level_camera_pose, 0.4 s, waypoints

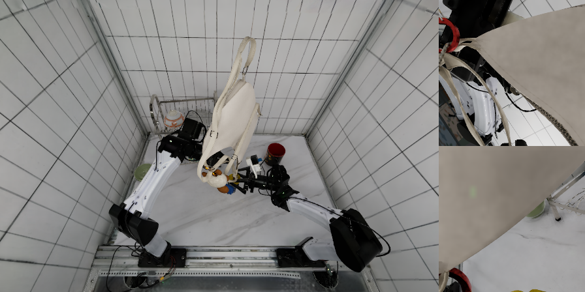R 77 668 369, -97 7 24, 24 52 82, 92. L 44 536 360, 92 38 -9, 30 -53 79, 2. Camera 900, 1 77 63, 100 -1 0
R519667342403507524524552582092 L511634340592538491530447579002

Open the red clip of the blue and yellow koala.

R518667343403506525525551583092 L511634340592539491530447579000
